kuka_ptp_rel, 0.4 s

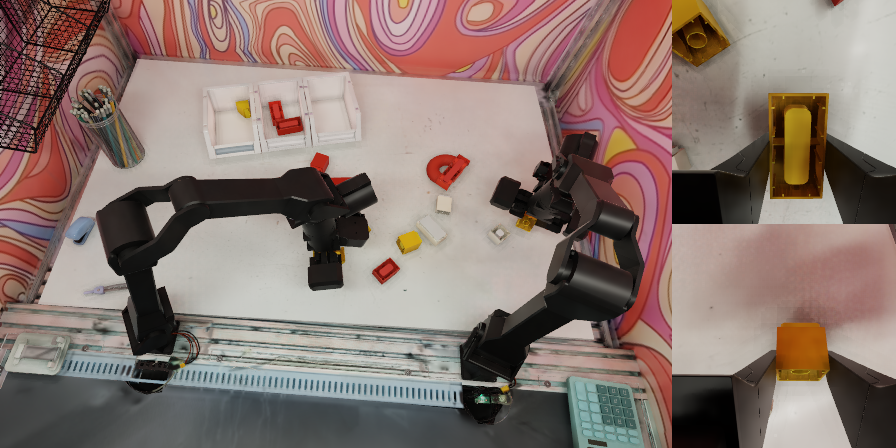R joints -21 92 57 -40 1 2, 303 -424 44, 24 -10 -97, -40 -92 0, 27. L joints -59 105 74 -52 3 23, 178 -3 44, 2 -12 -99, -99 -15 0, 27. Camera -159 -29 811, 47 2 -88, 8 -100 2

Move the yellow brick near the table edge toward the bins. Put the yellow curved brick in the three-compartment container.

R: PTP_REL {A1 19.28, A2 3.26, A3 7.47, A4 -7.62, A5 2.98, A6 19.45}
R: GRIP(0.0)
L: PTP_REL {A1 11.90, A2 5.14, A3 15.32, A4 -6.71, A5 -1.94, A6 10.84}
L: GRIP(0.4)
